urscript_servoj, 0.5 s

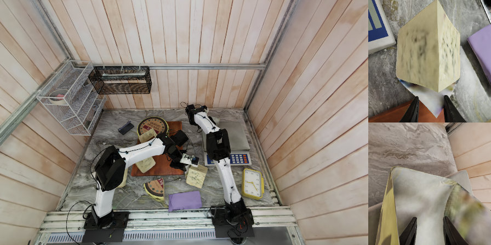R joints 19 145 130 -68 52 25, 525 -269 85, 31 -72 -62, -30 -69 66, 32. L joints -50 118 93 -51 25 58, 231 -82 83, -18 -44 -88, -93 37 1, 35. Camera -114 -66 890, 63 -2 -77, -2 -100 0
servoj([0.3274, 2.5340, 2.2677, -1.1784, 0.9117, 0.4392]) # right
rq_move(168) # right
servoj([-0.8690, 2.0594, 1.6242, -0.8867, 0.4355, 1.0141]) # left
rq_move(162) # left

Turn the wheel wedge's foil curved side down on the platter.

servoj([0.3188, 2.5050, 2.2211, -1.1498, 0.8975, 0.4361]) # right
rq_move(118) # right
rq_move(164) # left
